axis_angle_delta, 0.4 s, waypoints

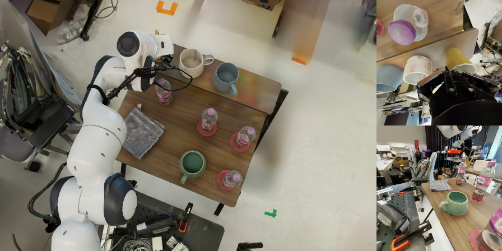R 864 222 221, 46 -3 -89, 26 96 10, 8. Camera 391 -90 1264, 22 10 -97, 40 -91 0

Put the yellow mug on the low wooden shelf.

position: -0.2 0.0 -0.6; rotation: 0.74 0.58 0.35 0.3; gripper: 0.4
